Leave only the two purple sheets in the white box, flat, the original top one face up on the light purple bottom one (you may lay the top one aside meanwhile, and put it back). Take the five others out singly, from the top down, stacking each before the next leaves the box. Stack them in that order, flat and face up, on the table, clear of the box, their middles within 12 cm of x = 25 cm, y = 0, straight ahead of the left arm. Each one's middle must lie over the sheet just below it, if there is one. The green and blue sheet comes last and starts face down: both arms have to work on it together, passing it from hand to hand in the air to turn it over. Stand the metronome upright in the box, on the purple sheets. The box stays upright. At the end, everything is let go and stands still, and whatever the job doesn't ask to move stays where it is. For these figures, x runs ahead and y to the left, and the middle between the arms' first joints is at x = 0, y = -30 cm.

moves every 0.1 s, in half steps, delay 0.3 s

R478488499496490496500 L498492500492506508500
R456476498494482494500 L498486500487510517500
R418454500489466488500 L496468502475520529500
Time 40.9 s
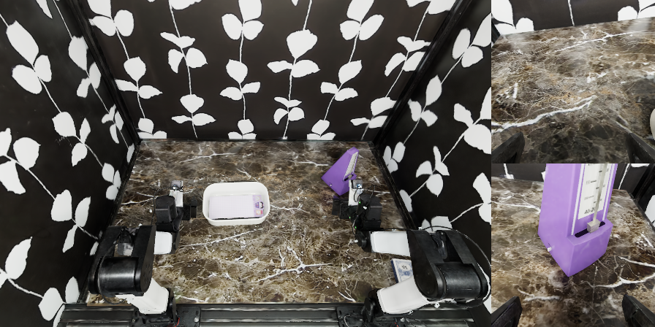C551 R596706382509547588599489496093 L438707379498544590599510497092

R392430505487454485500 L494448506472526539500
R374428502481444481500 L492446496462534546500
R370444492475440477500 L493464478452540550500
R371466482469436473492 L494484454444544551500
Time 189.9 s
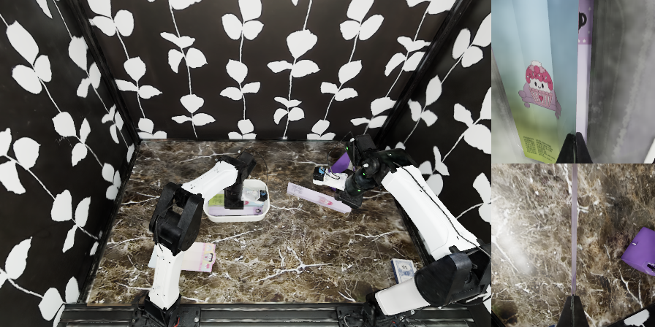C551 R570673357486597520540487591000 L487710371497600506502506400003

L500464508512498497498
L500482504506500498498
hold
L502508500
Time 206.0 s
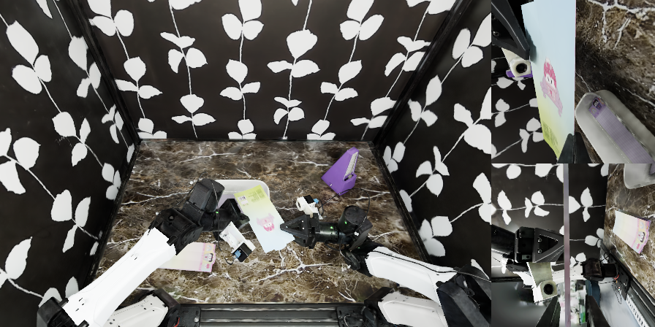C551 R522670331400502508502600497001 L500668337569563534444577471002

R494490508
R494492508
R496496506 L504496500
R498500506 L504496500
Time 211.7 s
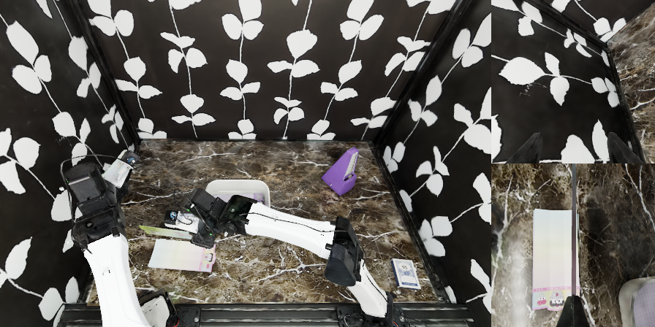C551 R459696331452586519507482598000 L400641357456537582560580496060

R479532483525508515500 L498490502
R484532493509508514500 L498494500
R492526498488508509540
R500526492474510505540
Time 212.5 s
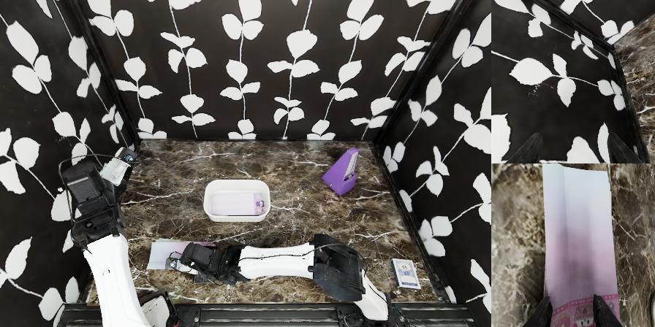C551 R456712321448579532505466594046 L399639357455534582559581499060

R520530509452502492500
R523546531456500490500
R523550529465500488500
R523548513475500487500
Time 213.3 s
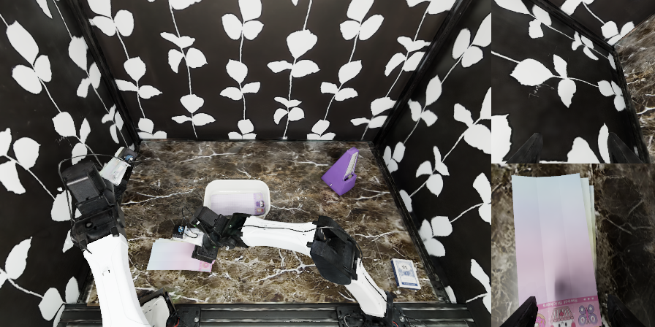C551 R457710332445583509511497599064 L399638357455533583559581499060

R509526488494500490500
R508522494496500492500
R504512496
hold
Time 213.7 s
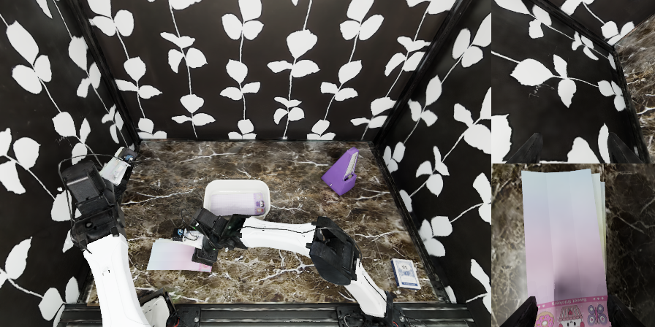C551 R458712329447585505509499600064 L399638357455533583559581499060

R498494500
R498494502
R498494502
R498496502
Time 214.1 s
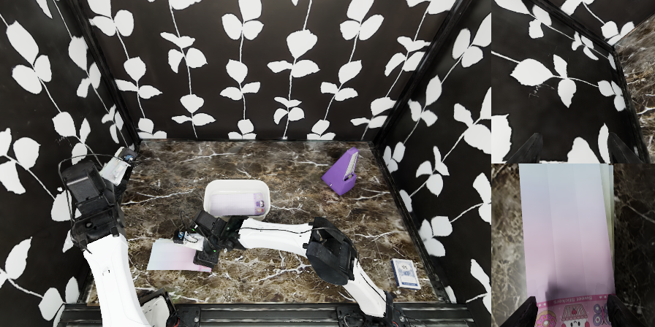C551 R458714329449586504509500600064 L399638357455534583559581499060

R498496502
R498496502
R498496502
R498496502
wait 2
R500504502502500500506
R500510500502500500506
R500512500
R500518502
R502524500
R504526500
R506534498
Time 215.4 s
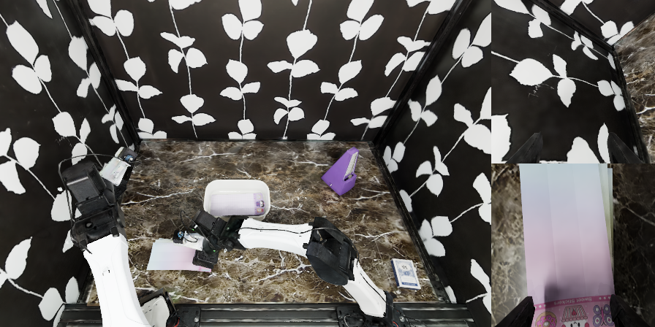C551 R458714329448586505509500600070 L399638357455534583559581499060

R508540498
R508538498
R508542498
R508544498
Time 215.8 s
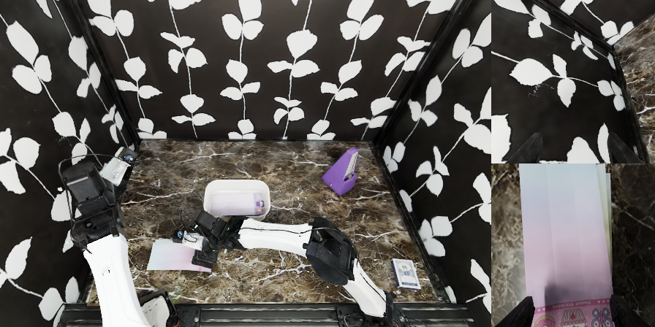C551 R457714329447585505509499600070 L399638357455534583559581499060

R508540498
R510542498
R510542498
R510540498
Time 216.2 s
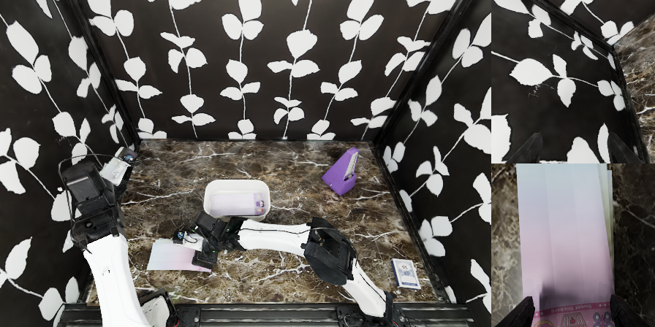C551 R457716329447585505509499600070 L399638357455534583559581499060

R510542498
R510544498
R510540498
R510542498
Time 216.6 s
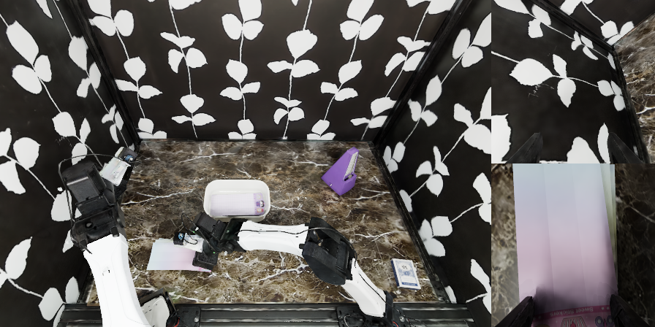C551 R457718329447585505509499600070 L399638357455534583559581499060

R510544498
R510542498
R512540495
R512536495
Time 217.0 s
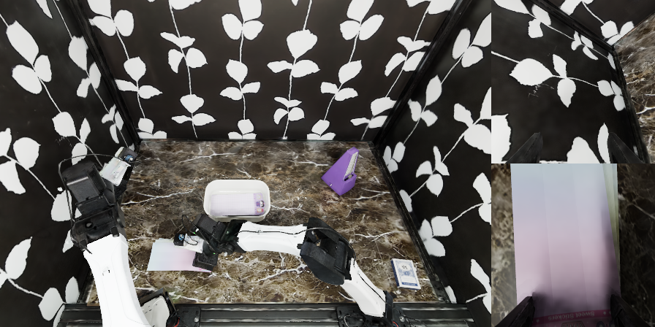C551 R457720329447585505509499600070 L399638357455534583559581499060

R514536495500500494500
R514536495500500494500
R516536495500500492500
R518536495500500490500
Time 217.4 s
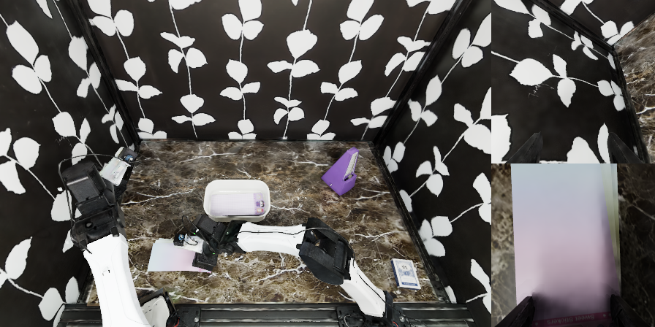C551 R456720329446584506509499600070 L399638357455534583559581499060

R500500500500500500500
hold
hold
hold
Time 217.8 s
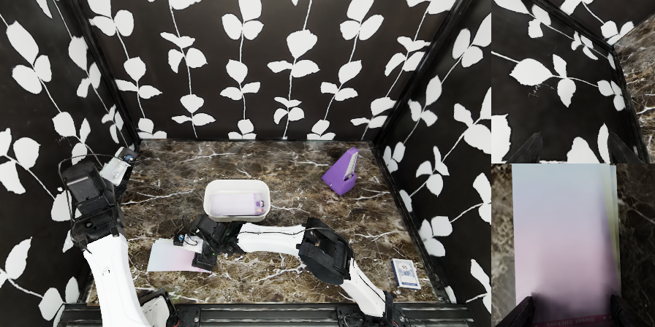C551 R456720329445583506509499600070 L399638357455534583559581499060

R506476502
R512452501
R522406501
R532358501
R536312506
R531276517505502512500
R550296542505506516500
R575336567503512516500
R603394600499518514500
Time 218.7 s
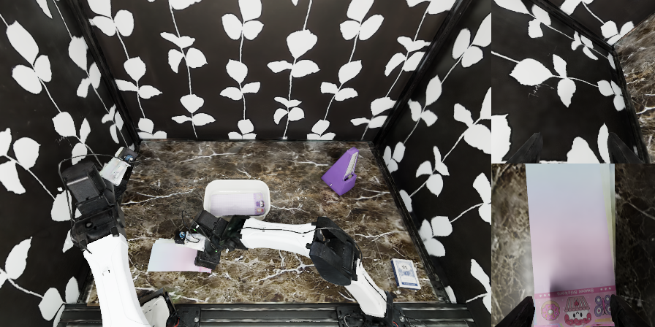C551 R460705328448585504509500600070 L399638357455534583559581499060

R613428615497522514500
R617444617497522518500
R611436613501520524500
R605422605505518530500
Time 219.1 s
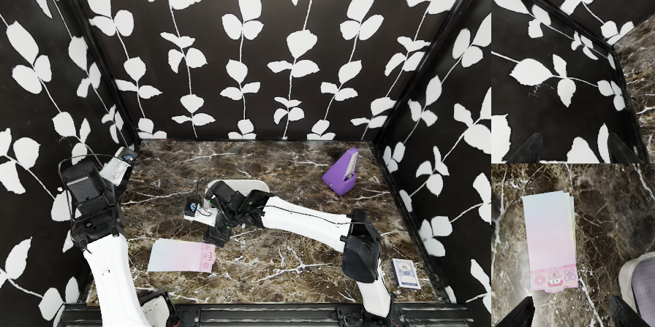C551 R473689343444582510520501598070 L399638357455534583559581499060

R603410602512518534500
R608410593514518533500
R614414587516518533500
R622418579518518533500
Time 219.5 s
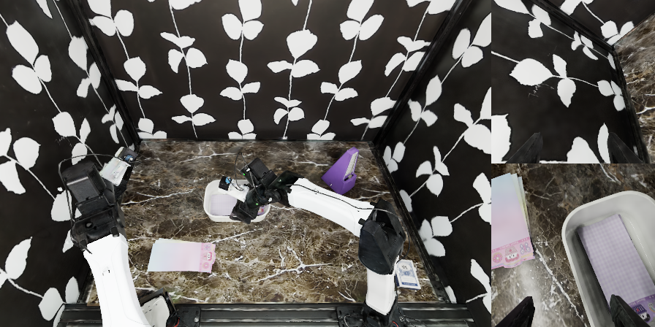C551 R494688362443581516536506593070 L399638357455534583559581499060

R627420572519518531500
R631420562523518531500
R633418554527518529500
R636420540529518529500
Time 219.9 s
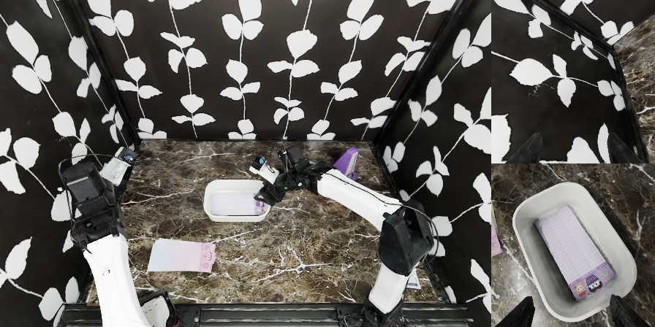C551 R516685376439575526549510586070 L399638357455534583559581499060

R640422532531518527500
R643424522533518525500
R645426514535518522500
R642430498539518518506
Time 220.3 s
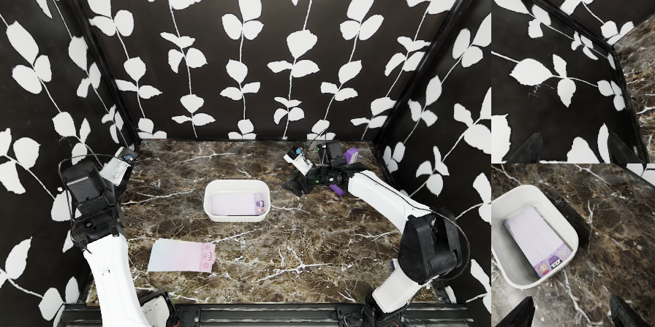C551 R541682384438567541562511577070 L399638357455534583559581499060

R642434488541520516506
R639436472543520512513
R639436466544520510510
R625440472542518506512
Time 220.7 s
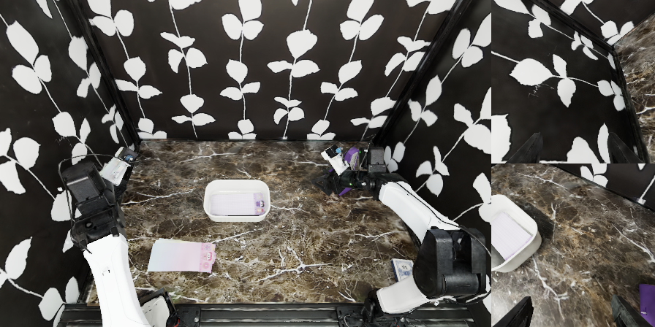C551 R568679384442558557574510566075 L399638357455534583559581499060

R611446483540514504507
R581456516534504500500
R560466543528498499500
R545476572522492497500
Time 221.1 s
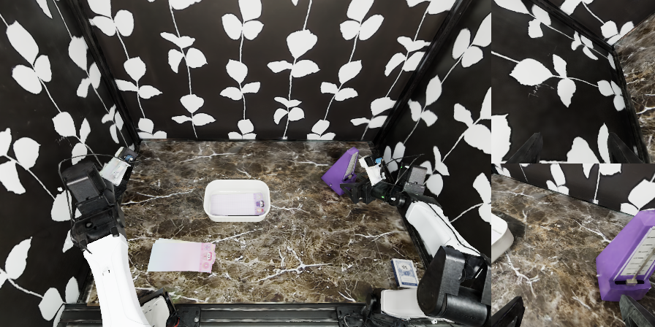C551 R592677380451548573585507553091 L399638357455534583559581499060

R544474590520492497500
R534474591522492495500
R524478583524494495500
R507486562522496495500
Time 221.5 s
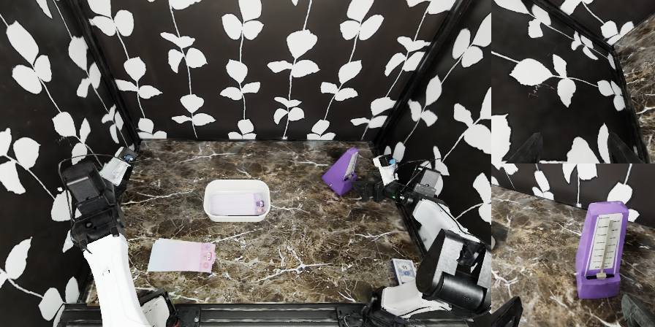C551 R601681388451545575585508552091 L399638357455534583559581499060

R496488548520496495500
R494472534518496495500
R497464524516498495500
R505460516516500495500
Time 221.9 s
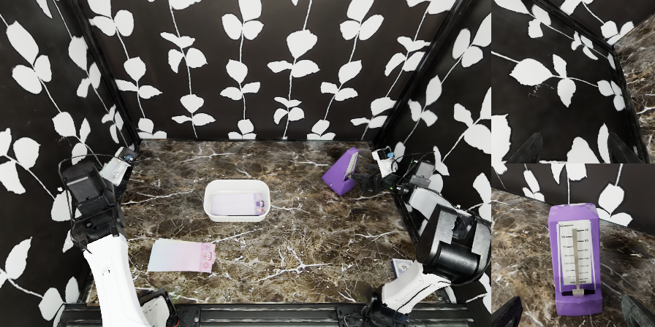C551 R604686398450543575585506553091 L399638357455534583559581499060

R507458514514500495500
R507460514514500495500
R507462512512500495500
R504464510512500497500
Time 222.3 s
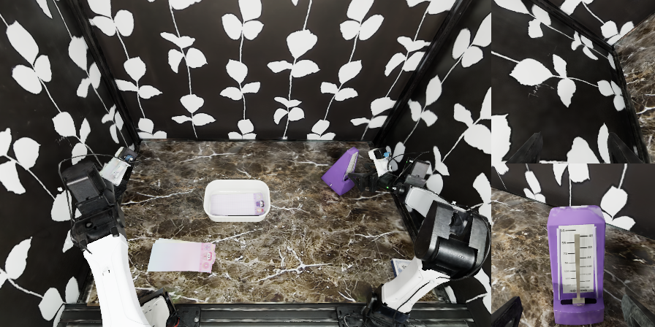C551 R603686399450542576584504554091 L399638357455534583559581499060

R504472506508500498500
R502480502
R500484500
R500486498
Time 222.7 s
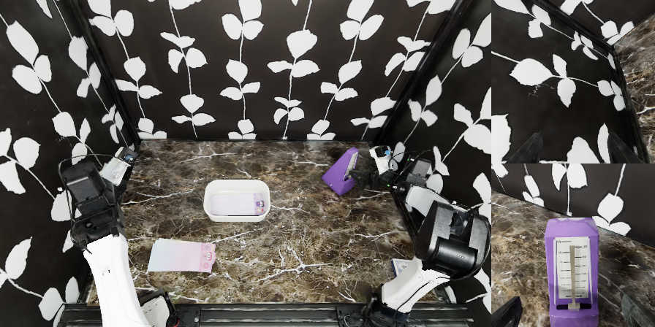C551 R604684401450540577584502554091 L399638357455534583559581499060

R500490498
R500494498
hold
R498502498
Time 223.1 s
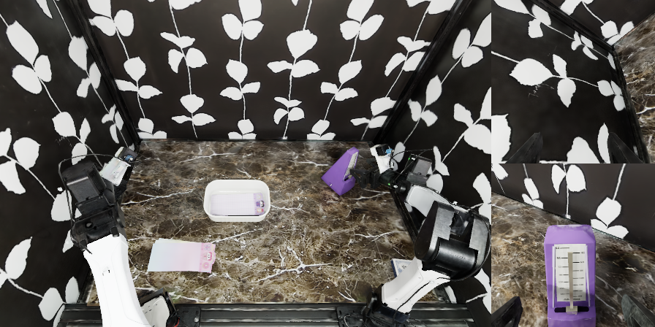C551 R604682401450539578584500554091 L399638357455534583559581499060

R498502498
R498502498
R498502498
hold
R487508515500498500500
R473512533500494500500
R477512531
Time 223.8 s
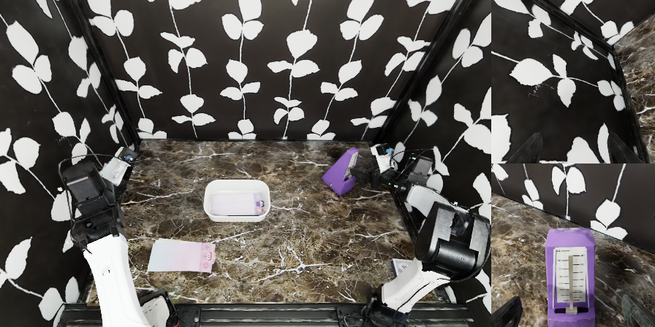C551 R604681401450539578584500554091 L399638357455534583559581499060

R478526539
R486540537
R486542541
R486538539
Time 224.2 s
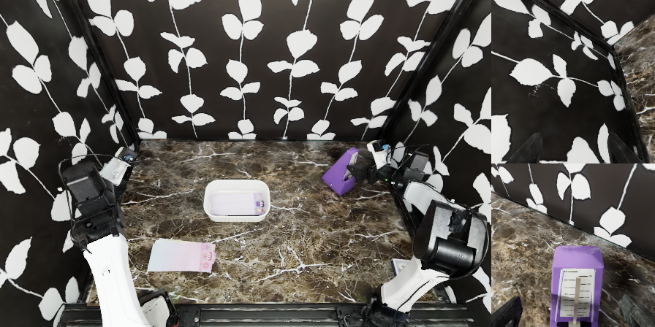C551 R599679404447537576582499557091 L399638357455534583559581499060

R495530530
R501526528
R501528528
R497530528
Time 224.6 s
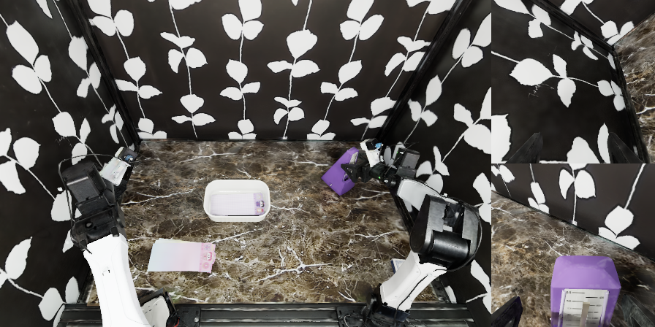C551 R596682408446538575582500558091 L399638357455534583559581499060

R495534528
R497534526
R499530524
R503528520498504498460
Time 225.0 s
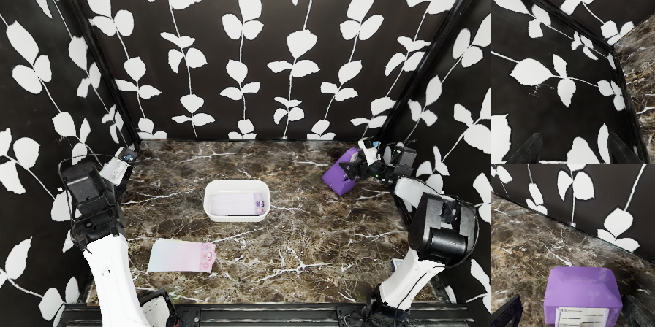C551 R595683411447538576582500558091 L399638357455534583559581499060

R505526516498504498460
R505526514498504498460
R502530510496502500460
R502530510498502500460
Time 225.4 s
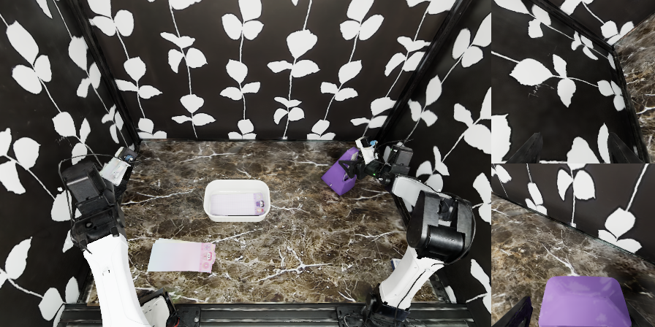C551 R595683412447537576582500557056 L399638357455534583559581499060

R502528508498500498460
R502528506
R502528504
R502528502
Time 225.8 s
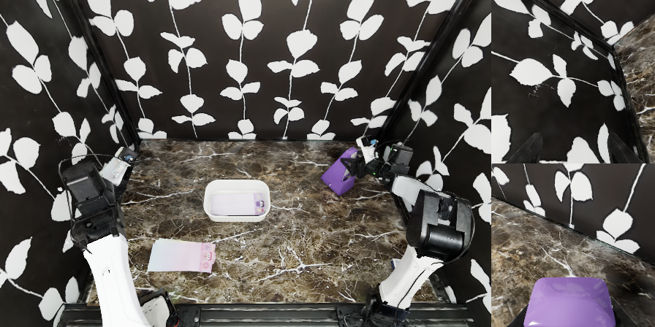C551 R595683413447537577582501557056 L399638357455534583559581499060

R502528502
R502528500
R502528500
R502528500
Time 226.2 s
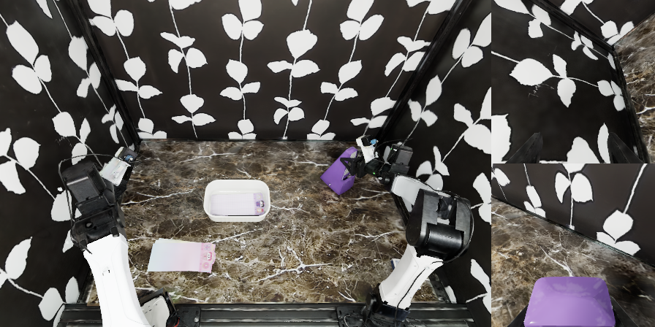C551 R595683414447536576582501557056 L399638357455534583559581499060

R502528500
R502526500
R502526500
R502506500
R502486498496502496490
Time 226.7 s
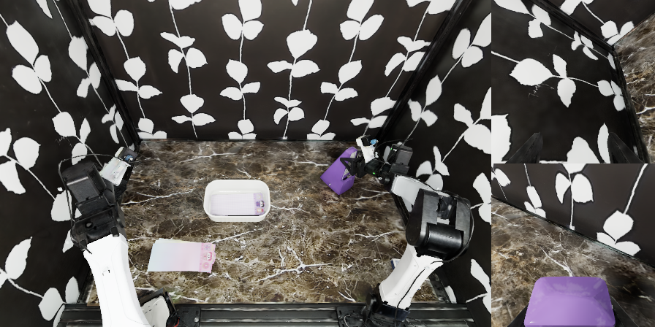C551 R595683414446536576582501557056 L399638357455534583559581499060

R502460498496502496490
R502436498
R504426496
R504414494
R500418494508500500490
R498418494512498499490
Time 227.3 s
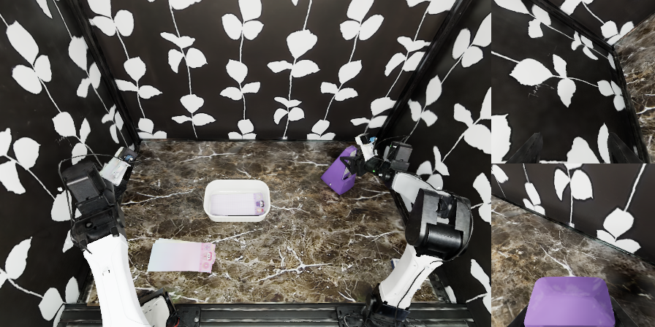C551 R595683414448541575583503556056 L399638357455534583559581499060

R498420494514498499490
R498420494516498499490
R498420496516498501490
R498420496516498501490
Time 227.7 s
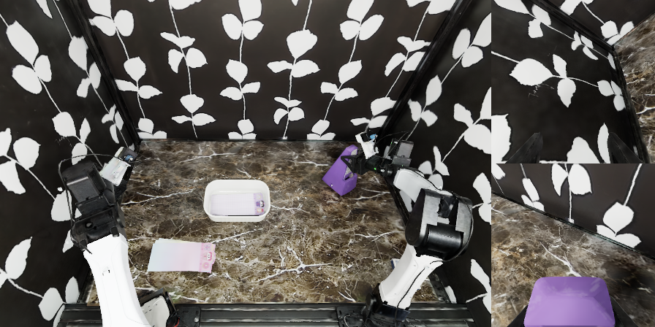C551 R595682414448544573583504556056 L399638357455534583559581499060

R498422498518498501490
R496426502520498499490
R496436506518498499490
R496456506514496499490
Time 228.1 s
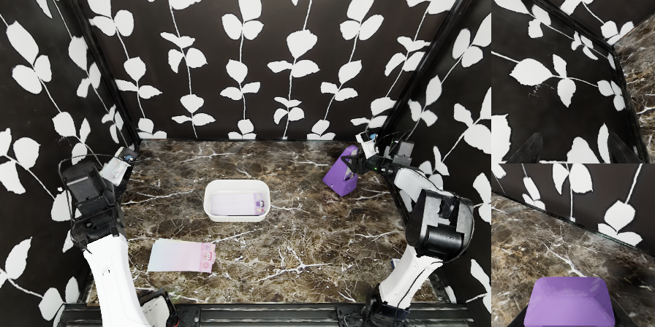C551 R595680413448545573583506556056 L399638357455534583559581499060

R498480506510498500490
hold
R498506502
R500510500
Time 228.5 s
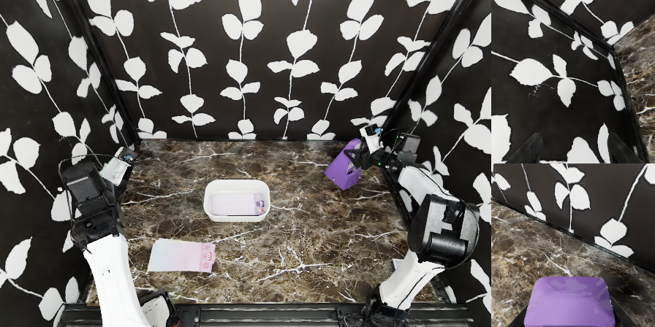C551 R595671414448540576583501556056 L399638357455534583559581499060

R500512498
R500514498
R500516498
R500512498
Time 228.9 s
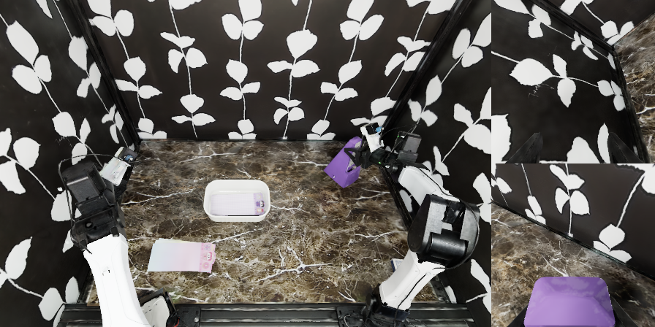C551 R595670414448538577583499556056 L399638357455534583559581499060

R500510498
R502506500
R502506500
hold
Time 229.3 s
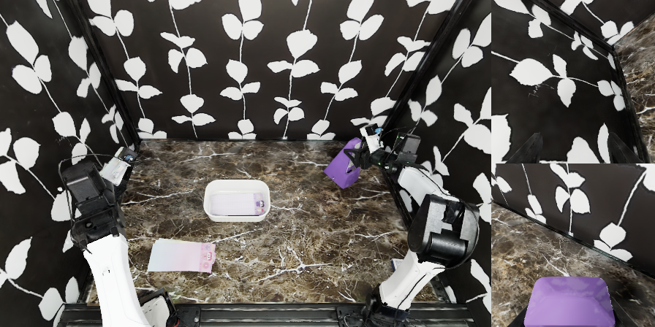C551 R594672414448538576583500556056 L399638357455534583559581499060

hold
R484482497498496500490
R470464491498494500490
R447428482498488500490
R423392475500484500490
R404366468506478500490
R396362459506474500490
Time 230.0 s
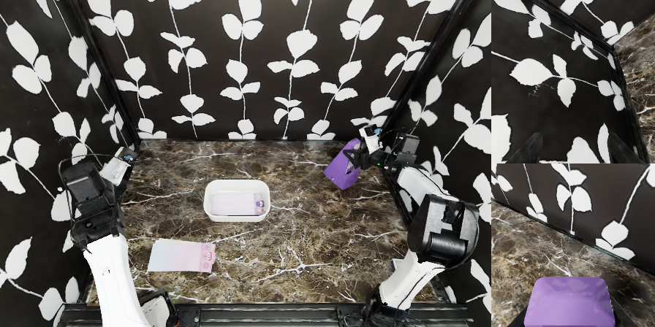C551 R592672413446540574582503558056 L399638357455534583559581499060

R402396456502474500490
R410432454496474500490
R418460454492474500490
R420474454492472500490
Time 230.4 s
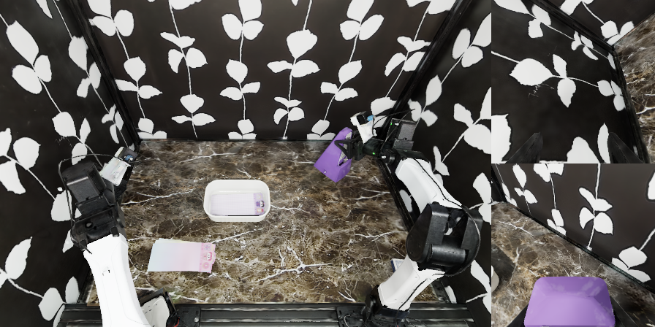C551 R576652410437536569574498568056 L399638357455534583559581499060

R416468454496470500490
R412462454500468500490
R434464463500476500490
R434468465500476500490
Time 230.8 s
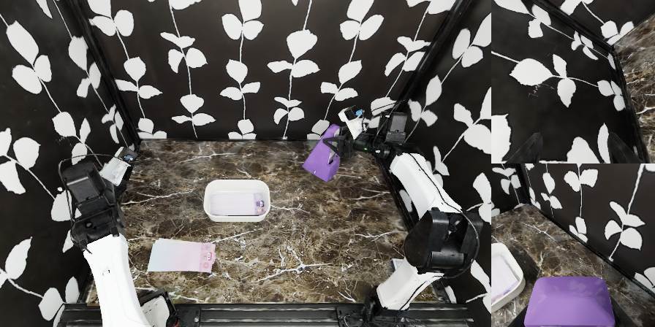C551 R563649404429538559564501577056 L399638357455534583559581499060

R432474465500476500490
R420476462500472500490
R435482469498476500490
R431488469496474500490
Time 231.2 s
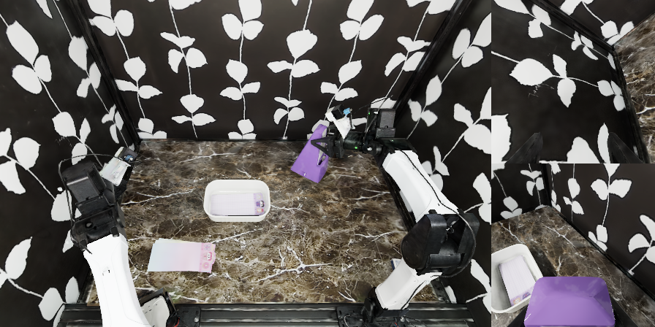C551 R552645400422538550554500584056 L399638357455534583559581499060

R429496473496474500490
R417504474494472500490
R435510479492478500490
R431512477492478500490
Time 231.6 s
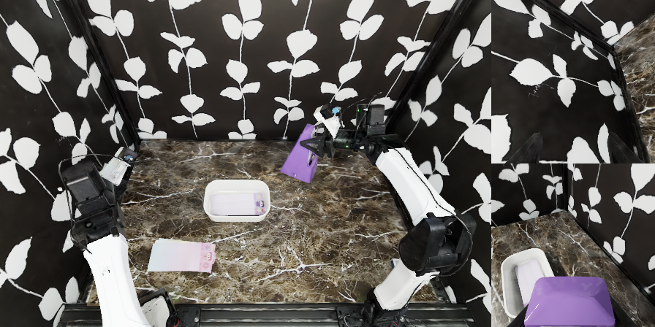C551 R541640395416536541543498590056 L399638357455534583559581499060

R429508477492478498490
R417506478494474498490
R433506481496480498490
R433512477494478498490
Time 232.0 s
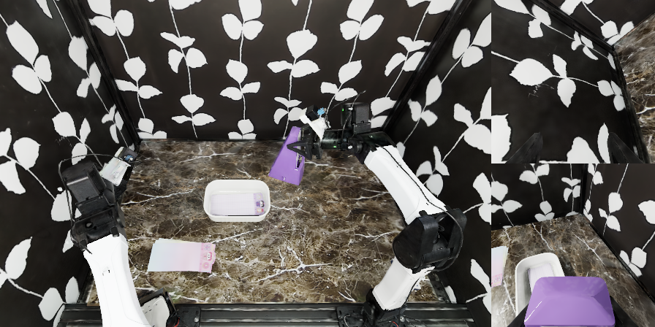C551 R529641391412536531533499594056 L399638357455534583559581499060

R431516477492478498490
R417514478494476498490
R433516483494480498490
R431516475494478498490
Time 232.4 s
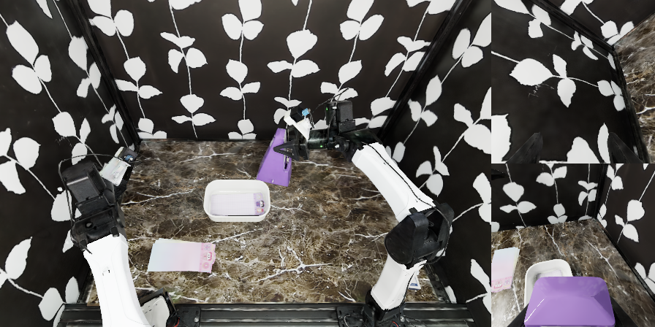C551 R518640388409536522523498597056 L399638357455534583559581499060

R431514477494478498490
R419512476494476498490
R435514481494480498490
R435530475492480498490
